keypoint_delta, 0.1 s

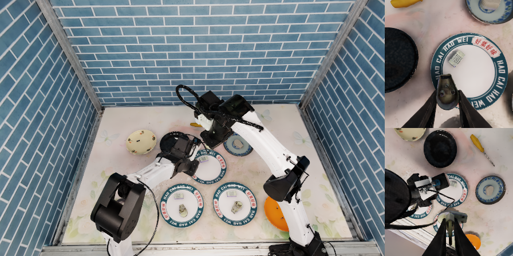R 63 669 449, -16 97 18, 79 2 61, 12. L -15 841 452, 30 86 42, 85 -3 -53, 37. Camera 899, -1 79 62, 100 1 0

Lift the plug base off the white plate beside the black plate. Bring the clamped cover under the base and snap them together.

R500493494507499509483497498 L522495475514490498532488505
